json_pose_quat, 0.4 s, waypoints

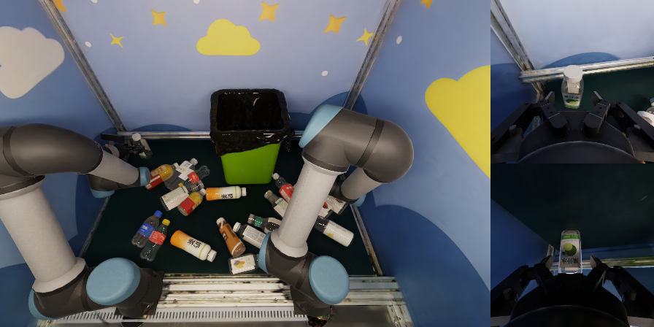R 607 -437 93, 74 -20 -64, 26 96 0, 80. L 609 479 116, 80 -15 -58, -18 -98 0, 80. Camera -130 -64 880, 64 -1 -77, 0 -100 1
{"right": {"position": [0.607, -0.437, 0.093], "rotation": [0.421, 0.121, 0.897, -0.056], "gripper": 0.080}, "left": {"position": [0.609, 0.479, 0.116], "rotation": [0.044, 0.885, -0.080, 0.457], "gripper": 0.080}}

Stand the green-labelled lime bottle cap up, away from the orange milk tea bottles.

{"right": {"position": [0.606, -0.438, 0.095], "rotation": [0.420, 0.119, 0.898, -0.057]}, "left": {"rotation": [0.043, 0.885, -0.080, 0.457]}}
